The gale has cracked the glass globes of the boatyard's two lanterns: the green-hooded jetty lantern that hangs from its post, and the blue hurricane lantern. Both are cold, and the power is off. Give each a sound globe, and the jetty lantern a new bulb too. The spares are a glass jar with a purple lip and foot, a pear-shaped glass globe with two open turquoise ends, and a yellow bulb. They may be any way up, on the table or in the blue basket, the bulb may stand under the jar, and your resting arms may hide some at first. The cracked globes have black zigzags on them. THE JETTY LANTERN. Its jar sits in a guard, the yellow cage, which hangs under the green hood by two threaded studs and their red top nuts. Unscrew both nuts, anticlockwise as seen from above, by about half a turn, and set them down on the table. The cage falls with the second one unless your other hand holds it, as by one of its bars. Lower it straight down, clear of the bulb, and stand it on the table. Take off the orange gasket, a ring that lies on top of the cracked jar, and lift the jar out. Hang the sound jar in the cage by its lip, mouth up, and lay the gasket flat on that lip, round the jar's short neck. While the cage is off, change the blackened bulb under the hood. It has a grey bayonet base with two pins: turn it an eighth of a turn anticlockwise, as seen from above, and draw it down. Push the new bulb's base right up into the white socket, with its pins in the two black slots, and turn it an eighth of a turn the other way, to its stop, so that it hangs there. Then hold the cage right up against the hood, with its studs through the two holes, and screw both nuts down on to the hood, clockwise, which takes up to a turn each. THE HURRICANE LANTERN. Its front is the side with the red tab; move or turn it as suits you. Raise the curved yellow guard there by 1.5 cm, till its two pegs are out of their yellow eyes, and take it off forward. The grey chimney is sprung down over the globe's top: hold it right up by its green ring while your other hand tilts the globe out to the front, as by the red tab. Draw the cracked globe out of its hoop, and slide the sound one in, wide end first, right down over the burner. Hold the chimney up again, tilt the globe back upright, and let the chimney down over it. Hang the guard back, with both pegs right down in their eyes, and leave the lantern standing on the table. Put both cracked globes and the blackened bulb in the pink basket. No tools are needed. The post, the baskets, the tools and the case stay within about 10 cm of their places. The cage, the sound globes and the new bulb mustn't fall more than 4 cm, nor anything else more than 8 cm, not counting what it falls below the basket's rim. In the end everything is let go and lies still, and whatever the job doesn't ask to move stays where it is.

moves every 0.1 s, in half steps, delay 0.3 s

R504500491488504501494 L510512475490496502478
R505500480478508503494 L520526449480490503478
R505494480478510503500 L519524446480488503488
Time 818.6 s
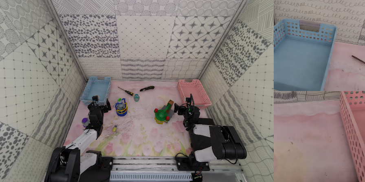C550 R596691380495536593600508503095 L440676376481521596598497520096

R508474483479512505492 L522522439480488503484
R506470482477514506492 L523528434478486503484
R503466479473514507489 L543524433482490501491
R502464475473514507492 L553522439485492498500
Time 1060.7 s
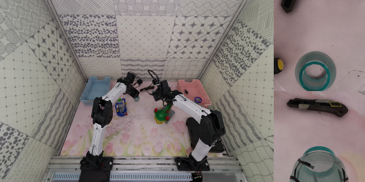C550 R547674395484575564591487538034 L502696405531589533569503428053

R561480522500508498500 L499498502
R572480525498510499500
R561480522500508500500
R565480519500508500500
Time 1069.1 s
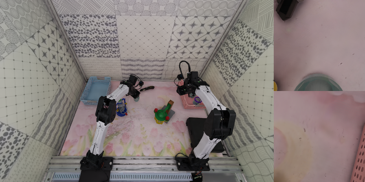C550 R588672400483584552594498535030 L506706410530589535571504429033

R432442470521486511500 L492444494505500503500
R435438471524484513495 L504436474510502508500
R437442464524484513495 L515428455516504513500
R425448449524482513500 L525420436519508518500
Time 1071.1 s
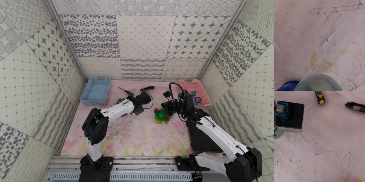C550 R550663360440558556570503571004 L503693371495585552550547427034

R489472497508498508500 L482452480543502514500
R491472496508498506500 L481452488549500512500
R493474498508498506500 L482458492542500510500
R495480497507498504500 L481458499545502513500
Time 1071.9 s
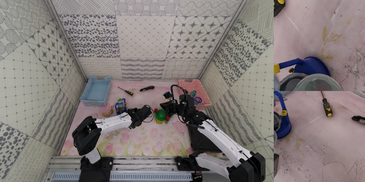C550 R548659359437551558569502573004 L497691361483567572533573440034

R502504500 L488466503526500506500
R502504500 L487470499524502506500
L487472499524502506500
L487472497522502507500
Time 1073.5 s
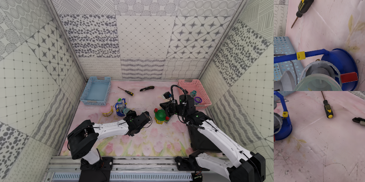C550 R548659359436551558568503573004 L493687360479550584522586455034

L500504500
L500504500
L500504500
L500504500
L500504500
L500504500
L500504500
L501514510497500497500
L499522521498502492500
L496528524498502492500
L490530525499502494500
L492524525
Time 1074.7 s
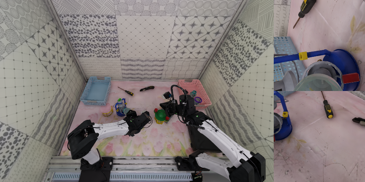C550 R548659359436551558568503573004 L493687360479549585523587455034

L494522524499504496500
L492520527499504496500
L492520527499504496500
L492520525499506496500
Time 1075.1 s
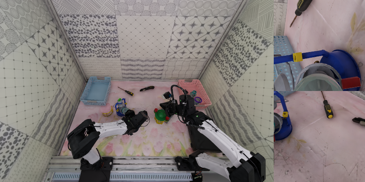C550 R548659359436551558568503573004 L489691363479550584523586455034

L493518522499506496500
L499516519499506496500
L500512516
L497512513500502498500
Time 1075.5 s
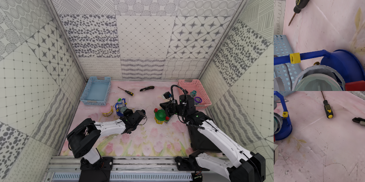C550 R548659359436551558568503573004 L486694366479550584523586455034

L492514510
L490516511498500500500
L488516509
L492514508
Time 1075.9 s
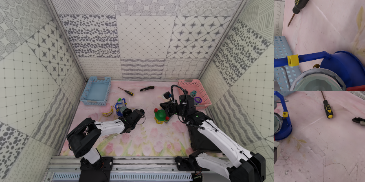C550 R548659359436551558568503573004 L485695368479550584523586455034

L493510506
L495508503
L497508503
L497508503
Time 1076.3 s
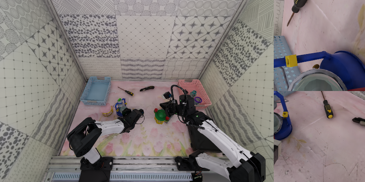C550 R548659359436551558568503573004 L484696369480550584523586455034

L497508503
L497508503
L498506500
L498506500
L498506500
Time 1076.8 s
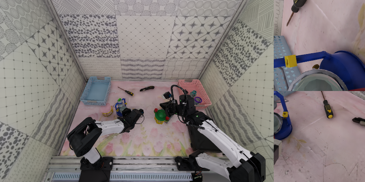C550 R548659359436551558568503573004 L484696369479550584522586455034

L498506500
L498506500
L498506500
L496506501
L496504501
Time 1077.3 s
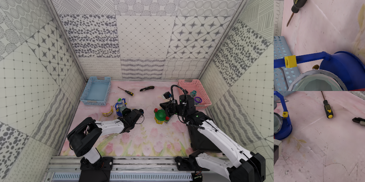C550 R548659359436551558568503573004 L484696369480550584523586455034

L496504501
L496504501
L496504501497500503531
L496504499497500503531
L501502498499500502519
L511496493
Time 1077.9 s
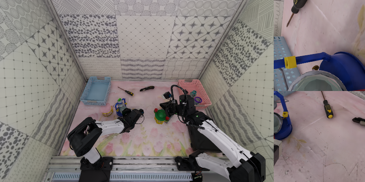C550 R548659359436551558568503573004 L484697370479550584523586455045

L509496494
L509494496
L507494496
L504494499
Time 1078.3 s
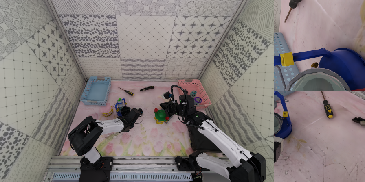C550 R548659359436551558568503573004 L482698370478551583522586454063

L508484473498502500500
L511476446494504501500
L510472444494502501500
R470506497 L497458457496498491500
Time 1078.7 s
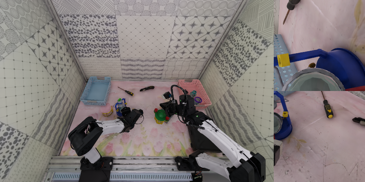C550 R548659359436551558568503573003 L483698368478552583520585452063

R442514492500502500500 L489452472495496481500
R427518490 L490446476496496476500
R425524498502508500500 L483442490494498468495
R429524506502514501500 L473446501489500466495
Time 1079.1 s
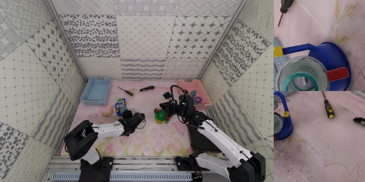C550 R544659357435551556567502575003 L485695360482555581519583448063

R430520508503514503500 L467450508487500466490
R428522510503514503500 L468448510489502464490
R427524514505514505500 L478448510489506464490
R427522514505514505500 L484450508489508464492
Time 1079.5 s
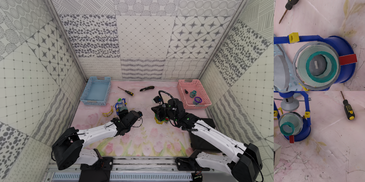C550 R530664353434553553564503577003 L480687359489560579533577446056

R424522519506514507500 L488450509488510462495
R423522524508512506500 L490452511490512461500
R425518529508512508500 L492454508490512461500
R426516535509512510500 L496454509492512461500
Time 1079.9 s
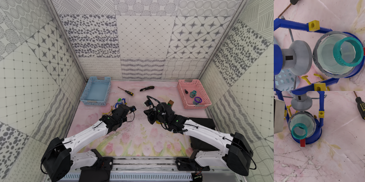C550 R519671351435555553565503576003 L475682361499565576546567442044

R425516540511510512500 L501454510492512461500
R428516541511510512500 L503454512494512460500
R428524541509508512500 L506454515496512460500
R429524539509508512500 L508454516498512459500
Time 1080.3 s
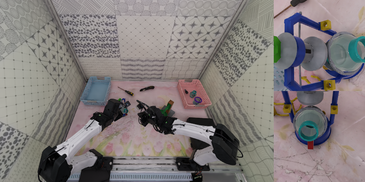C550 R509681353437556554566502575003 L470678363510569571557555439044

R433520538509506512500 L510456516498512461500
R446510532509506510500 L514460513500510469500
R461492524509506510500 L513464517499510463500
R474480519509506510500 L510468522495510456500
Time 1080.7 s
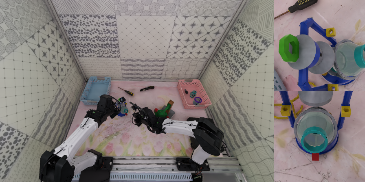C550 R500690357438556554567502575003 L469675365523569569564542436044

R479478516508506508500 L503468528491510449495
R483482515506506507500 L507464529492510446495
R483486515506506507500 L516462521497512455490
R485486514506506507500 L517464516501510465490
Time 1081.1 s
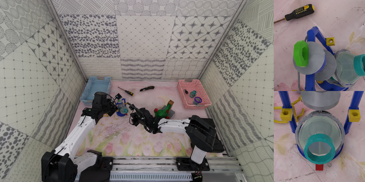C550 R498691358437554555567502574003 L467674367535568565570528434042

R486490512505504505500 L511466518503508472490
R493496506 L502468522502504475492
R497500503 L496470524502502477495
L495472522502500477500
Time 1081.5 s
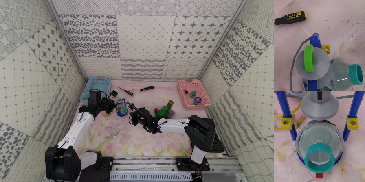C550 R496689359436552557568502573003 L468674369547565560572511432029

L500472516504502483500
L504472516507502486500
L506470515508504490500
L505472513508502492500
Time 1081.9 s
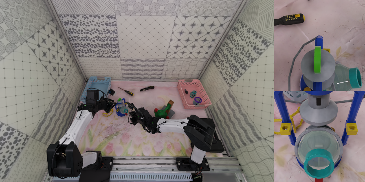C550 R496689360437551558569502573003 L466675370551563559574503433025

L503472514509502494500
L502474514509502494500
L502476514509502496500
L501484510507502496500
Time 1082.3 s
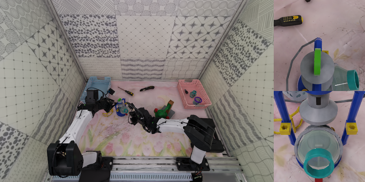C550 R496689360437551558569502573003 L467674370552562558574501432025

L501494504
hold
hold
hold
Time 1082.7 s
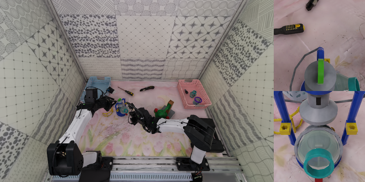C550 R496689360437551558569502573003 L467671372554558560573502432025

L500504498
L500504498
L500504498
hold
L500504498
L500504498
hold
L512512515501500504500
L525520533505500505500
L533528541
L535530539502498501500
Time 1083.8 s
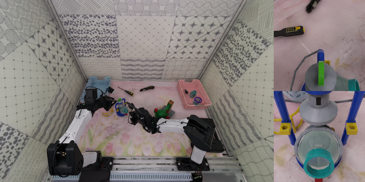C550 R496689360437551558569502573003 L467671373555558560573502432025

L528526528500498500500
L523528519498498499500
L515520509
L509514504
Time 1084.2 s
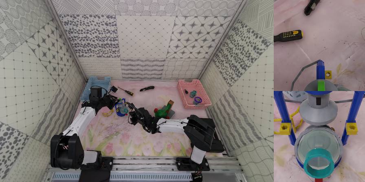C550 R496689360437551558569502573003 L473675378555558560572504430025

L504510501
L504510499
L503510497497498503475
L503512497497498503475
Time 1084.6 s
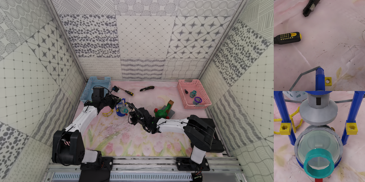C550 R496689360437551558569502573003 L474676380556558560572503430025

L501510498496498501491
L498510499499498502495
L498510499499498502495
L498510499499498502495
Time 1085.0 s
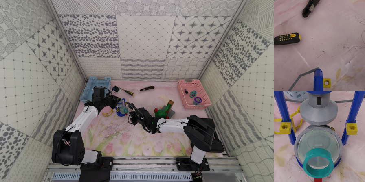C550 R496689360437551558569502573003 L475676379556558560572503430006

L500508498
L500508498
L499500494496500501495
L498492492492500502495
L499476494496500501495
L498460499499500502495
L498464499
L497470497
L495478497
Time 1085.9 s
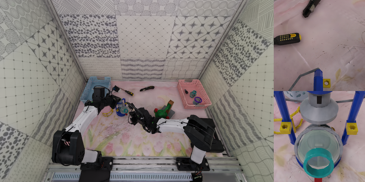C550 R496689360437551558569502573003 L475675380556558560572502431006

L495480497
L495480497
L495480497
L495484497
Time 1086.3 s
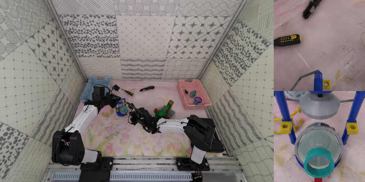C550 R496689360437551558569502573003 L475674380555558559572502431006

L495488497
L497494497
L499496496
L499498496
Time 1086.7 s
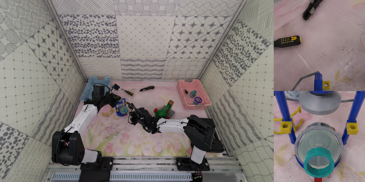C550 R496689360437551558569502573003 L475672380555559559572502430006

L499498496
L499498496
L499498496
hold
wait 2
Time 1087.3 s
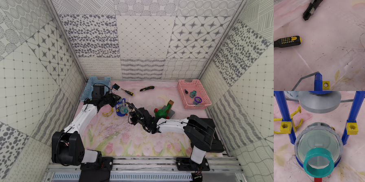C550 R496689360437551558569502573003 L475672379555559559572503430006

hold
R494502508506502509500 L500504498
R489504513515504517500 L500506500
R487516514519504520500 L500506500
R492530510519504520500 L500506500
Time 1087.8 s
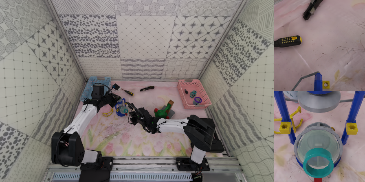C550 R495689360436551558569502573003 L475672379555559559572503431006

R496542507517502516496 L500506500
R497542505517500516500 L502506500
R492542517511502510500 L500506500
R488542528507502504500 L500506500
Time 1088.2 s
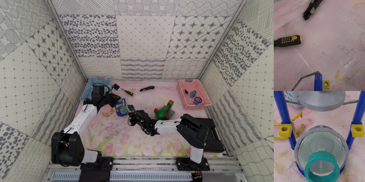C550 R493696361433543561568503573000 L475672379555559559572503431006

R487510530505502503500 L500506500
R487472530507502504505 L502504500
R486448526508502506500
R490448525505502505500
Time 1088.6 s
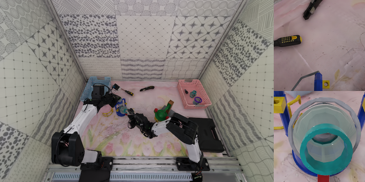C550 R491706362433542561568502573000 L475672379555559559572503431006

R492450527
R491450529
R488446534
R487444538505502505500
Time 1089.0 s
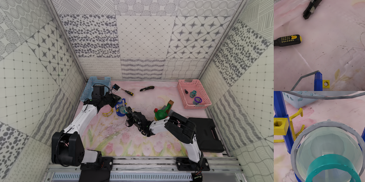C550 R487702364432539562568502573000 L475672379555559559572503431006

R488448540505504505500
R488456542505504505500
R490470540
R491484537
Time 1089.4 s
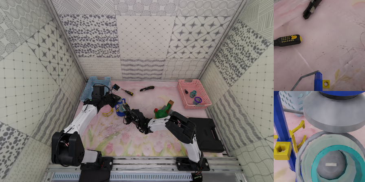C550 R483696368431539562567502574000 L475672379555559559572503431006

R496500534
R499506529501504498500
R506508523
R509510518
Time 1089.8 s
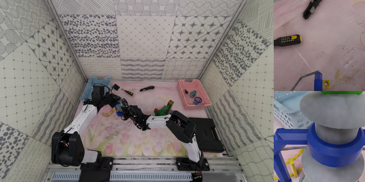C550 R479690372431535563568503573000 L475672379555559559572503431006

R511510518
R511510518
R522500505
R532492494502506500500
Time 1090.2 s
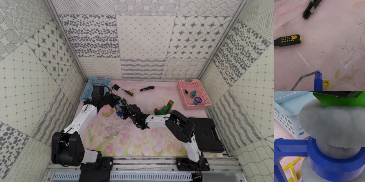C550 R478690372430535563568503574000 L475672379555559559572503431006

R546488480 L501506504502500500495
R555480472 L500512506504500499495
R548460471503506503500 L500514508
R535454483505506505500 L500508508
R529456484506504507500 L501508506
R527462483503502505500 L501510506
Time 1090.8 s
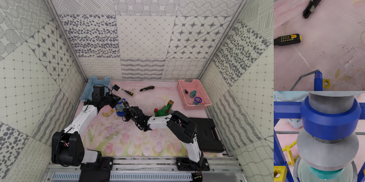C550 R484693369432538563568502573000 L475674379555559559572503431006

R526466479 L501512506
R522462480503502505500 L501514504502500500495
R522462480503502505500 L499518504
R521466478503500505500 L499522504498500500495
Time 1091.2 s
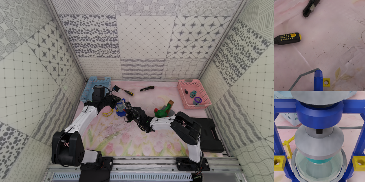C550 R487691367433538563569501573000 L475675379555558560572503431006

R521468478 L501526504
R518470481 L501526504
R513470484503502505500 L501526504
R509470487503502505500 L501526504
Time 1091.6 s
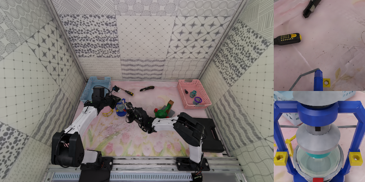C550 R489690365432538563569501573000 L475675379555558560572503431006

R510472489503502505500 L501526504
R510474491503502505500 L499526504
R511474493503502505500 L499526504
R507474494503502505500 L499524502
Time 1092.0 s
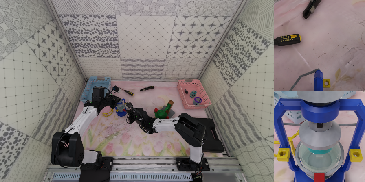C550 R490689364432538563568501573000 L475675379556557560572504431006

R503480497 L499524502
R502492500 L499524502494498501495
L499524502494498501495
R500504500 L499524502495498503495
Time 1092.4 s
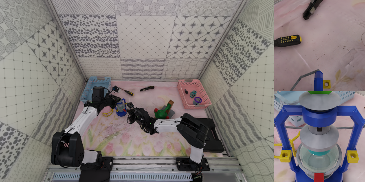C550 R491686363432536564569501573000 L475675379556557561572503431006

L499524502495498503495
L499524502495498503495
L499524502495498503495
L499524502495498503495
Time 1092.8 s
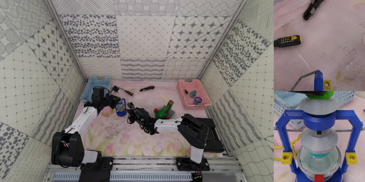C550 R491685363432535564569502572000 L475675379556556561572503431006

L499524502495498503495
L499524502495498503495
L499524502493498504495
R484520519 L498518499491498504495
R466538536498500499500 L499512496489498505495
R466538538 L499512496489498505495
R462538545 L498498499491498504495
R462526547500502500500 L498484500495498503495
R470514543 L498486500495498503495
R487516528 L498486500
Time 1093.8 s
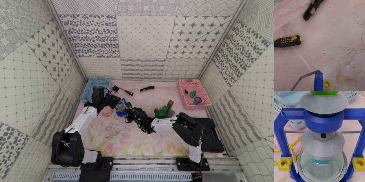C550 R486690366432536564569502572000 L475675379556556561572503431006

R493518520497500497500 L498486499
R489518523497498495500 L498486499
R485518531 L498486499
R484522533497500495500 L498486499
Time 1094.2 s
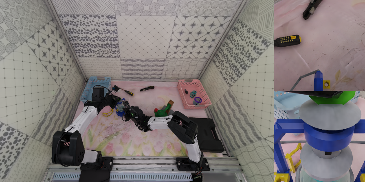C550 R483690370432534565569502572000 L475675379556557560572502430006

R485524531497500495500 L498488499
R483518531 L498492499
R492516525 L498496499
R495516522
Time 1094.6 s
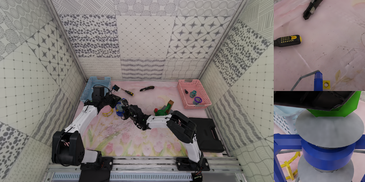C550 R480689373432534565570502572000 L475674380556558560572502431006

R497514519
R497514521
R510504508500502500500
R521494493
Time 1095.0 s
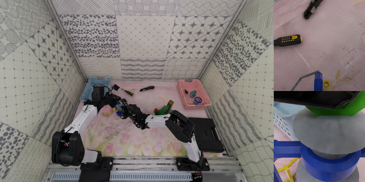C550 R479690373432535565570502572000 L475673380555559560572502431006

R536490478 L500504500
R545484468 L501506504504500499495
R542468469 L500510506
R527458483506502507500 L500510506
